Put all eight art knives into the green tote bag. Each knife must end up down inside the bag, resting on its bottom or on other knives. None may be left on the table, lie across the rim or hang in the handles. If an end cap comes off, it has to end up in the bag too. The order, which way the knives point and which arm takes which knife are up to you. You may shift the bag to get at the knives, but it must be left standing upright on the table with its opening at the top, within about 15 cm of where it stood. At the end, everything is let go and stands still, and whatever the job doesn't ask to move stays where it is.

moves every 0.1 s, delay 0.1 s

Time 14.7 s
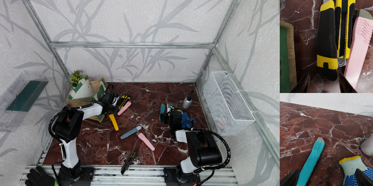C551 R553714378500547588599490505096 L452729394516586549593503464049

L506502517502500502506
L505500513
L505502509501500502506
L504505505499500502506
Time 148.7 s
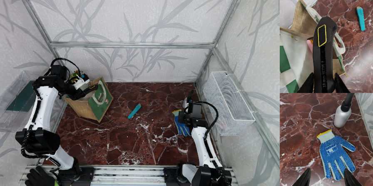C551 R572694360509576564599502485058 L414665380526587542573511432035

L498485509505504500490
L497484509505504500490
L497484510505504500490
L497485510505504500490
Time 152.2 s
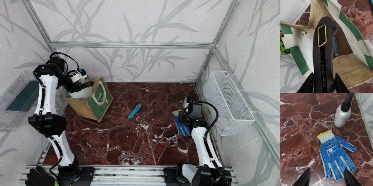C551 R572694360509576564599502485058 L403668392519593532569511428035

L505537503485501503490
L507541504485499501490
L507545504484497500490
L506541501485496499490
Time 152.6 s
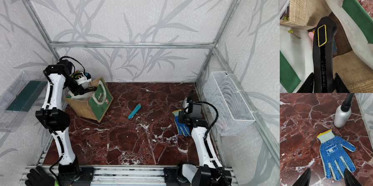C551 R572694360509576564599502485058 L405679394517596520567504426035

L508545501486495497490
L510548500487494495490
L509543499489494495490
L514542501493493493490
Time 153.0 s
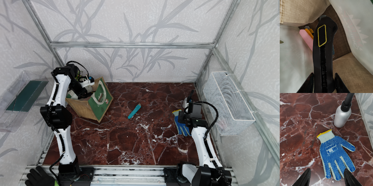C551 R572694360509576564599502485058 L407691394518598510571494429035

L517539503496492492490
L518537502498491491490
L516522503501491492490
L514508505505492493490
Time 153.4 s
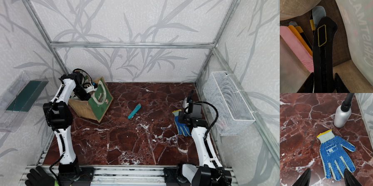C551 R572694360509576564599502485058 L410707393523597503575485436035

L511502505505492495490
L511503503503494496490
L510504501501495496490
L509506499500496496490
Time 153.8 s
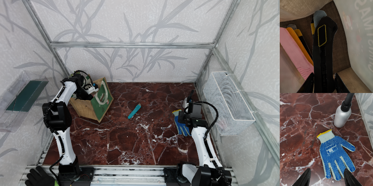C551 R572694360509576564599502485058 L412709394526596509579484441035

L507506497499496497490
L507506496498496497490
L506508495497496498490
L506507493497497498490
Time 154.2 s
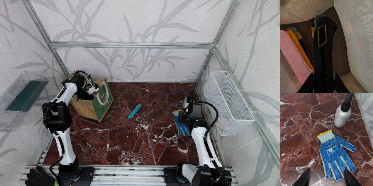C551 R572694360509576564599502485058 L414711395528595512581483443035

L504506492496498499514
L503505492496499499512
L503505492496499500509
L503504492496500500500
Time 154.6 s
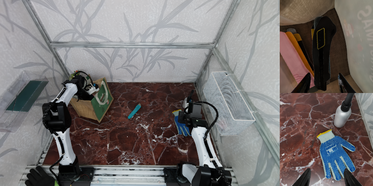C551 R572694360509576564599502485058 L415711396529595513581483445046

L503504492496500500500
L502502494497500500500
L500501495
L500501496
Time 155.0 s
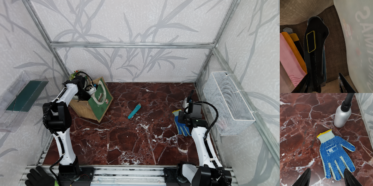C551 R572694360509576564599502485058 L415712395529595512581482445046

L499501497
L499501498
hold
hold
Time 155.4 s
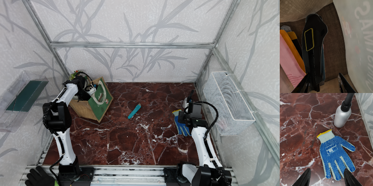C551 R572694360509576564599502485058 L415712394529595511582481445046

hold
L498487506504502499500
L497474511509504498500
L496458515513506497500
L496444519517507495500
L496433518517506494500
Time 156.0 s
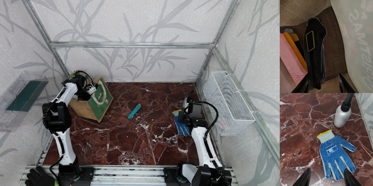C551 R572694360509576564599502485058 L415708395530594513580483442046

L497429514516505493500
L501426507513505493500
L505426500509505493500
L512430491507504494500
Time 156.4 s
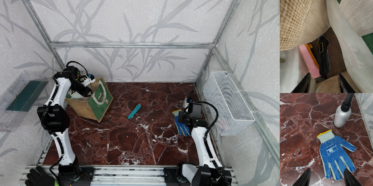C551 R572694360509576564599502485058 L414687401534590527578489438046

L519441485503503494500
L529469478497501495500
L536482479496500496500
L540492481495500496500
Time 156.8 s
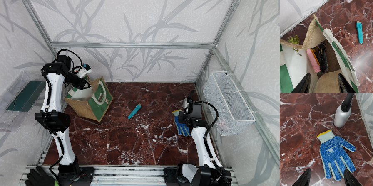C551 R572694360509576564599502485058 L418666397537586534576493436046

L540492485500499498500
L537491488504497500500
L537493490506496501500
L538497497508495501500
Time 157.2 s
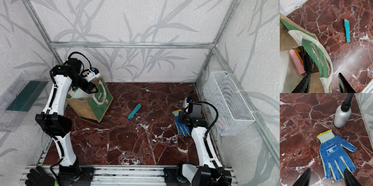C551 R572694360509576564599502485058 L432667389539588527575487435046

L537504501509495501500
L533510503509494501500
L531513505509494501500
L531513506510494500500
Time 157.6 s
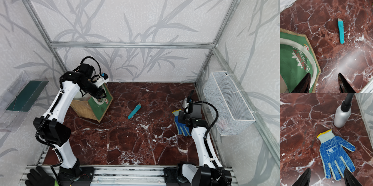C551 R572694360509576564599502485058 L444672382536589528576489436046

L531514506510494500500
L522506510510495499500
L521506511510495499500
L523509510510495498500
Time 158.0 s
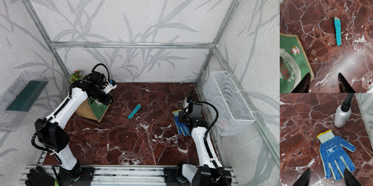C551 R572694360509576564599502485058 L454680379534589529577492437046

L527517504509496499500
L523510506509497498500
L523510508509497498500
L524511510510496497500
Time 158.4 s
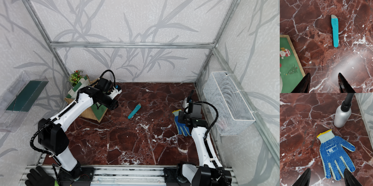C551 R572694360509576564599502485058 L461688376532589531578493437046

L527517507509496498500
L523511507508497498500
L524511510509497497505
L524516513508496497505
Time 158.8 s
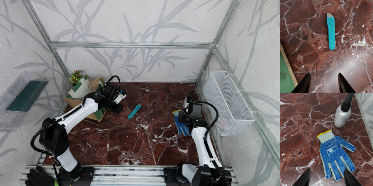C551 R572694360509576564599502485058 L468696373532589533578495438047

L526527511507496498500
L522520511506497498500
L522526513505497498500
L520530516505497498500
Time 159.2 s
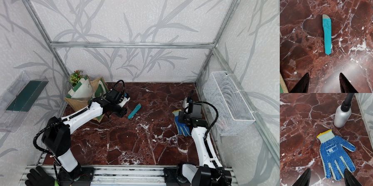C551 R572694360509576564599502485058 L474702372532588536579496439051

L521534516505497499500
L519531514504497499500
L517525515505498499500
L514518518505498498500
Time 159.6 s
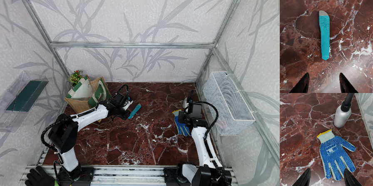C551 R572694360509576564599502485058 L478712373531588536580497440051

L511517518505498498500
L510517516504498499500
L508515514504498499500
L508514512504499499500
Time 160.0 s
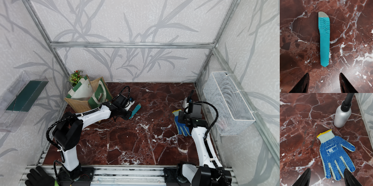C551 R572694360509576564599502485058 L480716376531587538580497441051

L508513511503499499500
L507514511503499499500
L507514510
L507512510
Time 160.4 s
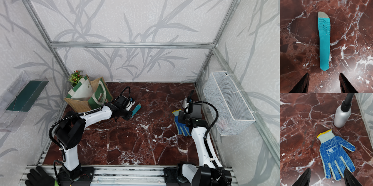C551 R572694360509576564599502485058 L481719377532587539581497441051

L506510509
L505508508
L504507507
L504506507
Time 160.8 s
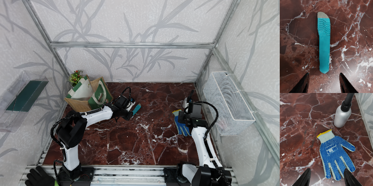C551 R572694360509576564599502485058 L482720378532586539581497441051

L504507507
L503507507
L503506505
L502502504
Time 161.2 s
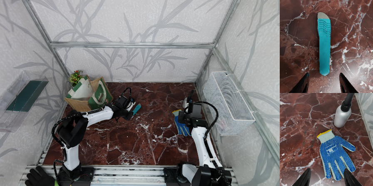C551 R572694360509576564599502485058 L482722378532586540581497441051

L502499503
hold
hold
hold
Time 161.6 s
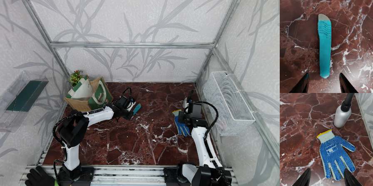C551 R572694360509576564599502485058 L483722379532585541581498441051

hold
L505510508
L509521516
L510526517
L508521515
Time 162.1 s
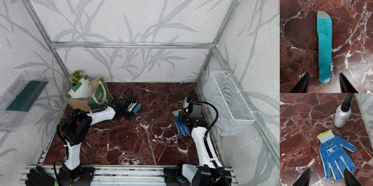C551 R572694360509576564599502485058 L484728381531587540581498441051

L506508510
L506500510503501497500
L505498507502501498480
L503499505501501499480
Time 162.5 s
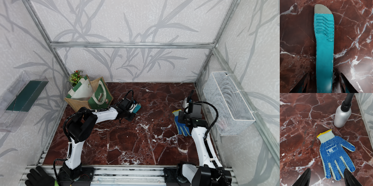C551 R572694360509576564599502485058 L485733383531586540581498442046

L503497504501501499489
L502497503
L503497503
L503497503
L503497503500501499484
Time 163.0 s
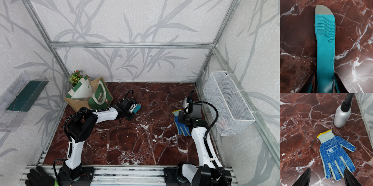C551 R572694360509576564599502485058 L485733383530586541581499442031

L502498502500501499484
L501498501500501499489
L500498500500501500490
L500498500500501500490
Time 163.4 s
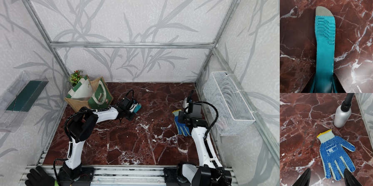C551 R572694360509576564599502485058 L486733384531586541581498441026

L499484500
L499469500
L495448501501498499490
L491429501502497498490
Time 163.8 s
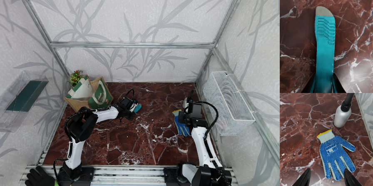C551 R572694360509576564599502485058 L486731383530587539581498441026

L482416502504494497490
L474414503505491497490
L464422502504488498490
L457432500502486499490
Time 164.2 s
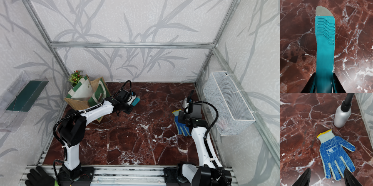C551 R572694360509576564599502485058 L483708386532584544583498444026

L452438499501484499490
L449439499502483499490
L446439500502483499490
L444439500503483499490
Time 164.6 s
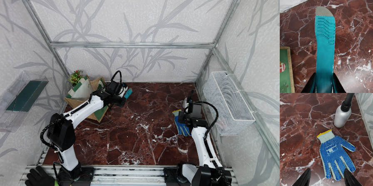C551 R572694360509576564599502485058 L470691388528583549589497455026

L441442500502483499490
L438447499501483500490
L436451498500483500490
L436455497499484501490
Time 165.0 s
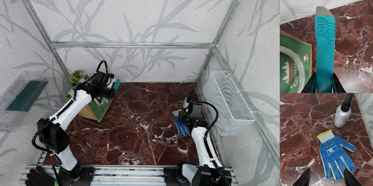C551 R572694360509576564599502485058 L453674392521581555595496470026

L442463494498485501490
L448469493497487501490
L457479493496490501490
L470489493495493501490
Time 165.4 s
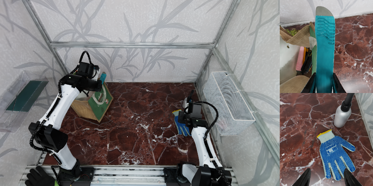C551 R572694360509576564599502485058 L434661394512580558599496485026

L475498495493494501490
L478503495493495501490
L479502496493495501490
L480500495495496501490
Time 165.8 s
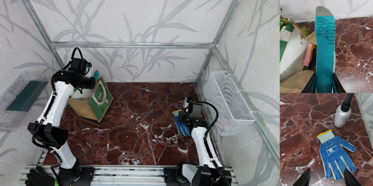C551 R572694360509576564599502485058 L426659394508583556600496492026

L485498496496497501490
L488499496496498500490
L489500497497498500490
L490500497497498500490
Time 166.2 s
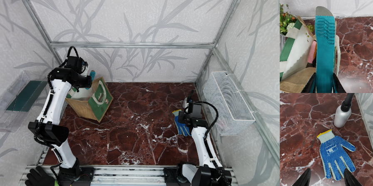C551 R572694360509576564599502485058 L421658394505584553600496496026

L490500496497498501490
L490499498497498501490
L493500498
L495501497
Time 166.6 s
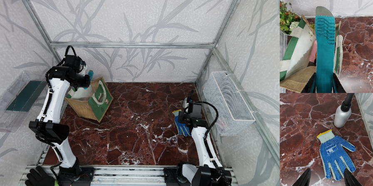C551 R572694360509576564599502485058 L418657394504585552600496498026

L497502496
L498501497
L498501498
L498500498
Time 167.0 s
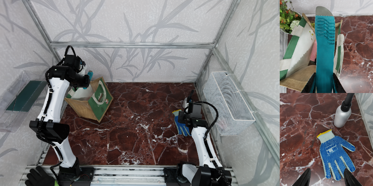C551 R572694360509576564599502485058 L418657394504586551600496498026

L498500499
L498500499
L498500499
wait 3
L493501497496493498490
L487502495492486495490
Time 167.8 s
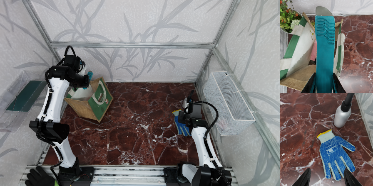C551 R572694360509576564599502485058 L417658394504587550600496498026

L481509491488482493490
L479520486484479491490
L484537481479483490490
L490545484478487489490
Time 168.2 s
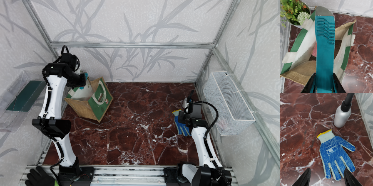C551 R572694360509576564599502485058 L411659393501590543599492514026

L497540488482492490490
L501544495483496492490
L504546501484499493490
L505544503486501494490
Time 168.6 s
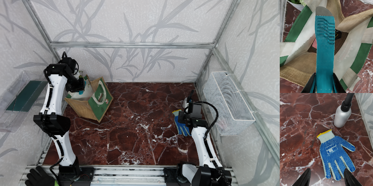C551 R572694360509576564599502485058 L408670390505596528596489524026

L504548504486502495490
L504549505487503496490
L503541506490504497490
L504543506492504498490
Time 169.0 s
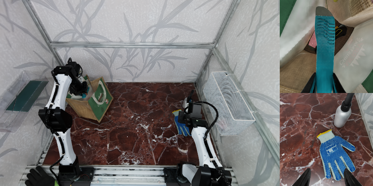C551 R572694360509576564599502485058 L408683392508599515596488524026

L504541503494504499490
L504539502495503499490
L504526503497502499490
L504520504
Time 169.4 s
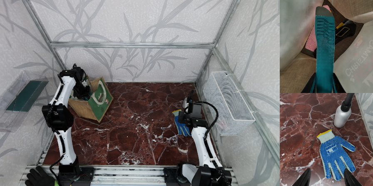C551 R572694360509576564599502485058 L409695393509599508597489522026

L504520503
L505524500497501499490
L505520499497501499490
L505516500
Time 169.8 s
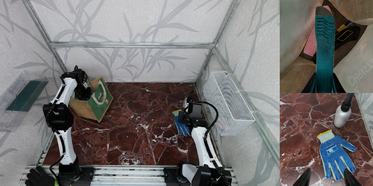C551 R572694360509576564599502485058 L409700394509599508597489522026

L505516499497501499490
L506517498496501499490
L506518497496501498490
L506520496495501498490
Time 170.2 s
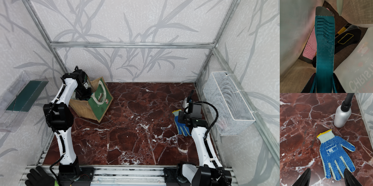C551 R572694360509576564599502485058 L409702395509599510597489522026

L506517495495501498515
L506514496496501499515
L505511495496501499511
L506511494496501499500
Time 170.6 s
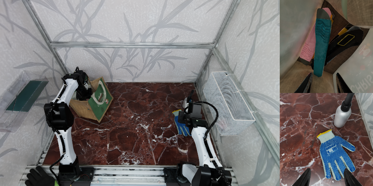C551 R572694360509576564599502485058 L409704396509599509597489521040

L505510493496501499500
L505510493495501499500
L504507494496501499500
L503505496
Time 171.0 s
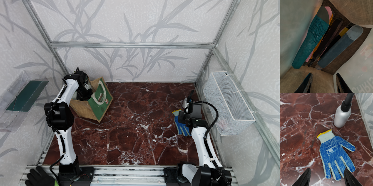C551 R572694360509576564599502485058 L409706395510599508597489522040

L503503496
L502502497
L502501497
L501501498
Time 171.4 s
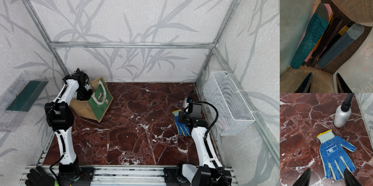C551 R572694360509576564599502485058 L409706395510599507597488521040

hold
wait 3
L496487504506501502500
L492474507511502504500
L489458510516504506500
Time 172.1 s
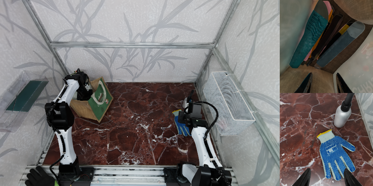C551 R572694360509576564599502485058 L409707394510599506597489521040

L486441513521505507500
L486426513524506508500
L488418512524506508500
L489413506523506508500
